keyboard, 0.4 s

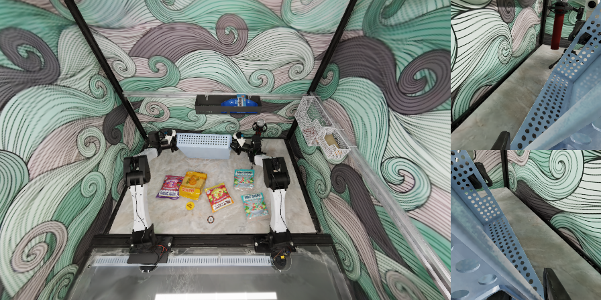R 40 735 674, -89 9 45, 45 -2 89, 27. L -276 754 699, 93 11 36, 37 -5 -93, 28. Camera 894, 1 77 64, 100 -1 0

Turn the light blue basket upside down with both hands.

R> a4 f1 w9 k15 e2 j6 x19 L> d1 f1 w3 k16 q2 l4 x18
